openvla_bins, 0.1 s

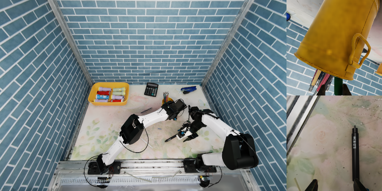R 266 286 801, -44 72 53, -47 -69 55, 47. L 183 60 915, -1 -31 95, -88 46 14, 23. Camera 883, 0 -64 -77

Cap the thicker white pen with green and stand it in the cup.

128 128 128 128 128 128 130 128 128 128 128 128 128 62
